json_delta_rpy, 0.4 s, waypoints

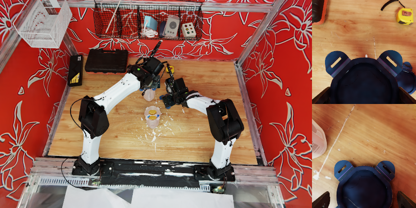R 414 -86 33, 48 29 -83, 52 -86 0, 93. L 428 50 163, 54 3 -84, 7 -100 0, 86. Camera -112 -10 908, 48 1 -88, 4 -100 1

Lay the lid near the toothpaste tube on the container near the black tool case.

{"right": {"position": {"x": -0.3, "y": -1.1, "z": -6.1}, "rotation": {"roll": 0.0, "pitch": 0.0, "yaw": -0.4}, "grip": 1.00}, "left": {"position": {"x": 0.1, "y": -2.7, "z": -6.9}, "rotation": {"roll": 0.5, "pitch": 0.5, "yaw": -0.5}, "grip": 0.81}}
